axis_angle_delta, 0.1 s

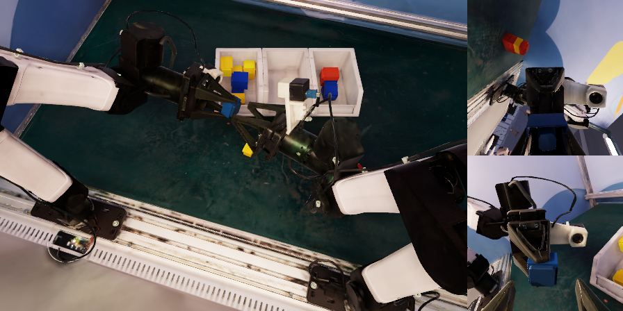R 244 -4 186, 31 95 2, 86 -27 -44, 58. L 251 36 189, -4 -99 -14, 41 -14 90, 31. Camera -87 -78 699, 42 13 -90, 28 -96 -1

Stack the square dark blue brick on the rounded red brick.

right position: 0.1 1.4 0.0; rotation: 0.57 0.18 0.80 1.8; gripper: 5.8
left position: 0.0 0.0 0.0; rotation: -0.31 0.14 -0.94 0.1; gripper: 0.0
